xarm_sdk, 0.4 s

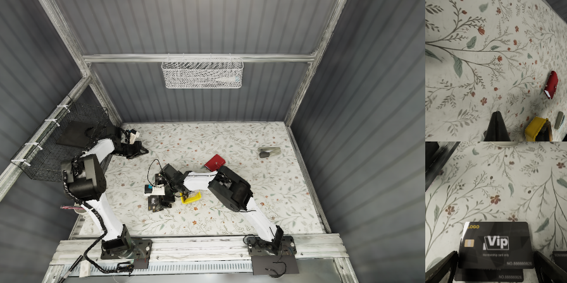R 210 210 29, -18 72 -67, 97 23 0, 84. L 450 296 99, 39 -56 -73, -2 -80 60, 0. Camera -124 -59 886, 63 -1 -78, -2 -100 -1
right.set_servo_cartesian([209.7, 209.9, 28.9, -179.7, -48.1, 103.2])
right.set_gripper_position(751)
left.set_servo_cartesian([449.6, 295.7, 99.2, 140.8, -18.6, 13.3])
left.set_gripper_position(0)

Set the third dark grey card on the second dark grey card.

right.set_servo_cartesian([203.1, 207.3, 15.1, -177.9, -47.8, 102.1])
right.set_gripper_position(728)
left.set_servo_cartesian([449.3, 295.7, 99.3, 140.8, -18.5, 13.4])
